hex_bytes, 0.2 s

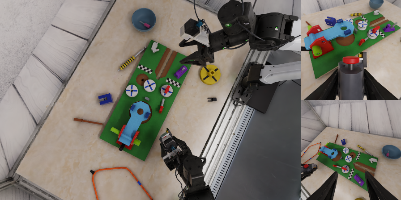R 111 573 235, -80 59 -9, 3 18 98, 63. L 73 733 -74, -39 66 64, 85 -1 53, 50. Camera 845, 0 99 13, 100 0 0

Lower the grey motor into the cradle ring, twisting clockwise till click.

7E96F988890378E7CD39F8C48558557C291D814EBB
